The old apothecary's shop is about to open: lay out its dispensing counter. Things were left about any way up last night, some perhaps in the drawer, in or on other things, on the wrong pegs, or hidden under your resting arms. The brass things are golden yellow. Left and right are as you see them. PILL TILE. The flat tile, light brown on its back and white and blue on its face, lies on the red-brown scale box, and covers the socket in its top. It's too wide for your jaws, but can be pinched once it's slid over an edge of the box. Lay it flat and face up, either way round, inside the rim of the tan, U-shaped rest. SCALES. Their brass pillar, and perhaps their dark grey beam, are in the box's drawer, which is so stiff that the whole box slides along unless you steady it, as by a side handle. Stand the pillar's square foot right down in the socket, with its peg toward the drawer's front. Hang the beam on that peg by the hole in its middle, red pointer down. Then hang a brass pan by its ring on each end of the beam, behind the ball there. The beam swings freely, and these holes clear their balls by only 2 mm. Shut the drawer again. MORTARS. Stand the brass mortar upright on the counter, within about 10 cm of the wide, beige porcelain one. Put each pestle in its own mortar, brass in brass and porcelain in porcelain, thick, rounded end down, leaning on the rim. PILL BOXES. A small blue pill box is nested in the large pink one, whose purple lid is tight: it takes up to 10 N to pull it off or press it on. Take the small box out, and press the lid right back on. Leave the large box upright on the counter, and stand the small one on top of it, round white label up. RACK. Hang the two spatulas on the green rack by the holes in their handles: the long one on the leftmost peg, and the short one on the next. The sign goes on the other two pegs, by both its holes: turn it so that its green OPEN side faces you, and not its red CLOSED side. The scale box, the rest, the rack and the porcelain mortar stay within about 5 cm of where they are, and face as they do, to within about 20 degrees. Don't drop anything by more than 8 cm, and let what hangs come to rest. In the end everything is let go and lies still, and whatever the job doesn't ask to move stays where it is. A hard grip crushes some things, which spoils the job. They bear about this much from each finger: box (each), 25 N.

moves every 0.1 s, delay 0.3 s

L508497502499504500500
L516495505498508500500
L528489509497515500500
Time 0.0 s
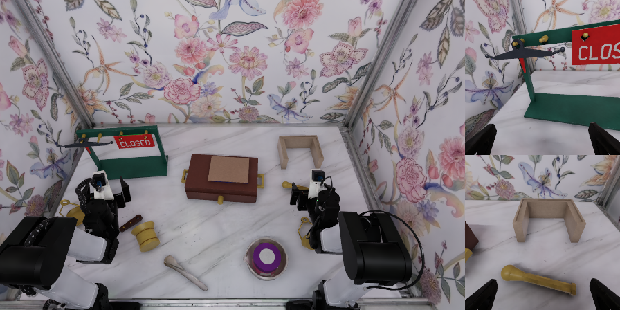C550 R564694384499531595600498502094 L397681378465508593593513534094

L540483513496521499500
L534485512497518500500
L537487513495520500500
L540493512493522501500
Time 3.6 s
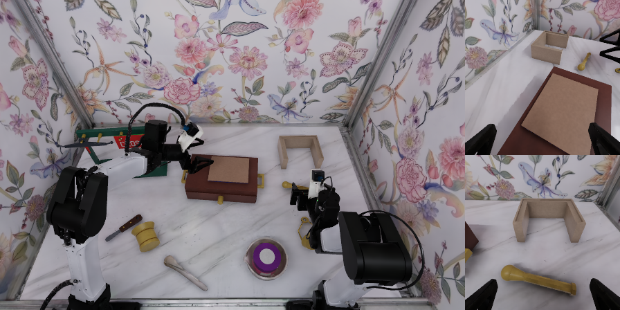C550 R564694384499531595600498502094 L480677404586540532537495407094

L533511491493523498500
L530509494493521498500
L525513489492519500500
L519514485492516502500
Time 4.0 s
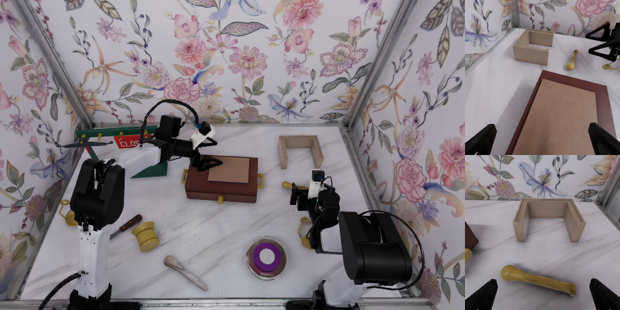C550 R564694384499531595600498502094 L489681407590540517523492403094

L516513485493515503500
L514512484493513502500
L511511484492511502500
L507509483492509501500
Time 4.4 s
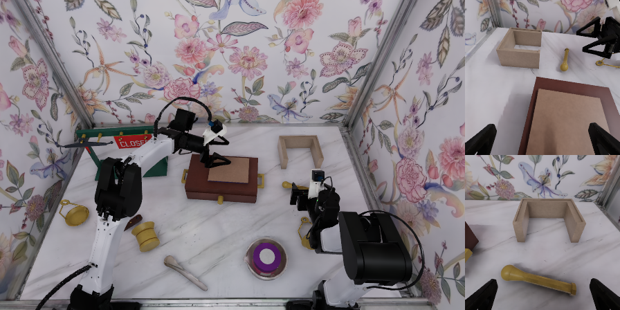C550 R564694384499531595600498502094 L498684410591542502507490401094

L504508484493507502500
L502508484494506503500
L502509485495504504500
L503511486496503506500
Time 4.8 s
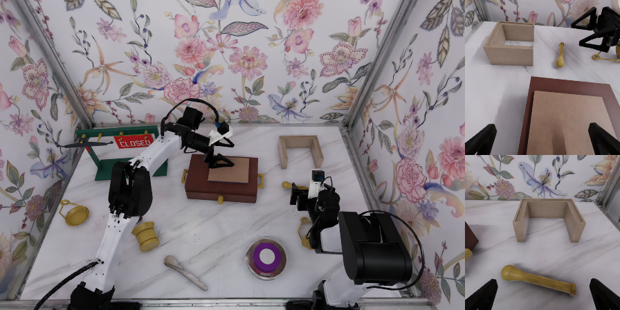C550 R564694384499531595600498502094 L502687409589546494499488401094

L502511488497503505500
L502508490497502504500
L501506493498502502500
L501505494497502501500
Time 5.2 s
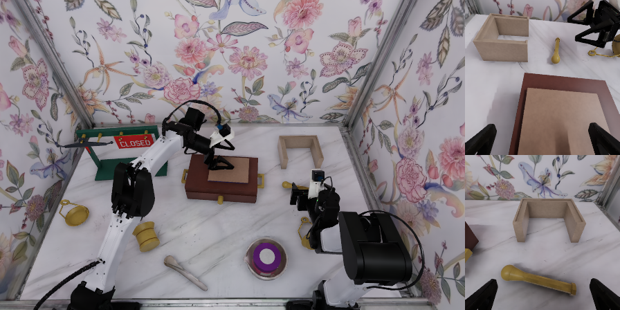C550 R564694384499531595600498502094 L502689407587549491497486401094

L501504494497502500500
L501504494497502500500
L501503494497502500500
L501502495
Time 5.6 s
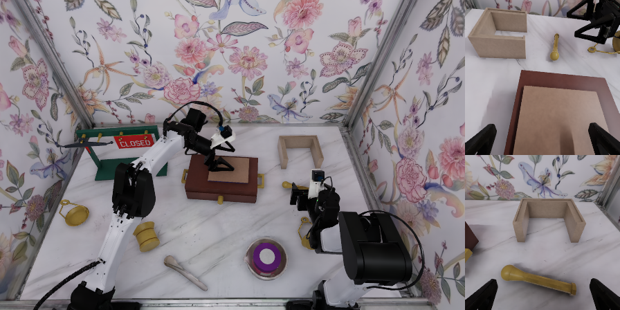C550 R564694384499531595600498502094 L502690406585551490497486401094

L502501497
L502498498
L501496499
L501496499
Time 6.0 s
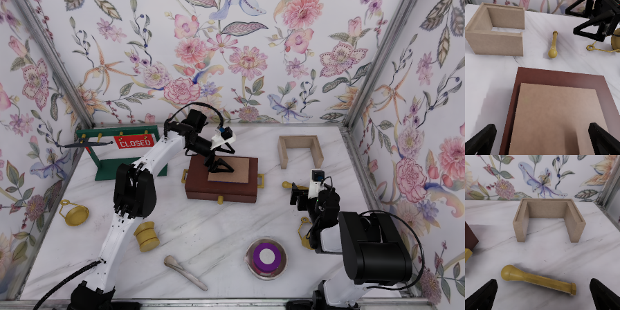C550 R564694384499531595600498502094 L502691406585552489496484401094

L501497499
L500498500
hold
hold
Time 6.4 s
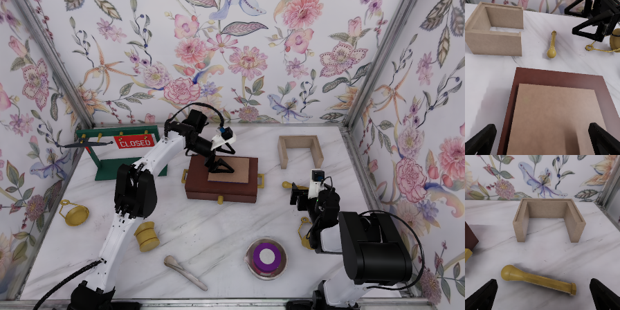C550 R564694384499531595600498502094 L502691405585552488496484401094

hold
hold
R494494495500500496500 L499500498
R488487491500500491500 L499501495
